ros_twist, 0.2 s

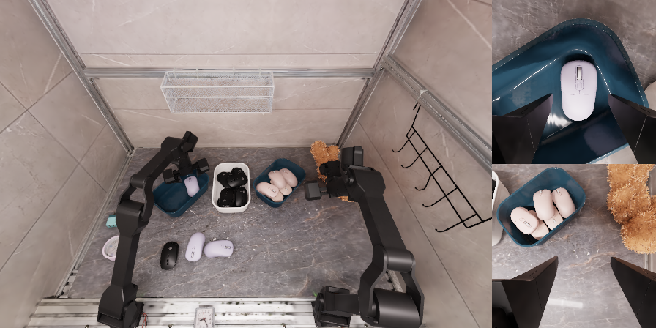R 343 -340 195, 47 5 -88, 11 -99 0, 65. L 490 191 69, 15 5 -99, 39 -92 1, 69. Camera -48 -56 803, 65 -1 -76, -1 -100 0

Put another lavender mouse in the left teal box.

right_twist: {linear: {x: 0.000, y: 0.000, z: 0.000}, angular: {x: 0.00, y: 0.00, z: 0.00}}
right_gripper: {position: 0.067}
left_twist: {linear: {x: -0.003, y: -0.002, z: 0.063}, angular: {x: 0.01, y: -0.06, z: 0.00}}
left_gripper: {position: 0.069}
